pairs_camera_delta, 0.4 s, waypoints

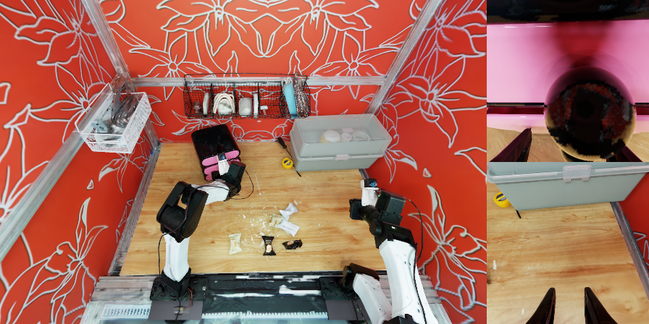R 435 156 792, 8 -18 98, 100 7 -7, 31. L -104 42 988, -35 -32 88, 92 -27 27, 68. Camera 874, -1 -64 -77

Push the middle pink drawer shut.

R: position x=+0 y=+0 z=+0 rotation rx=-0.1 ry=-0.1 rz=-0.1 grip=-1 | L: position x=+4 y=-19 z=+3 rotation rx=+1.9 ry=+2.8 rz=+0.0 grip=+1
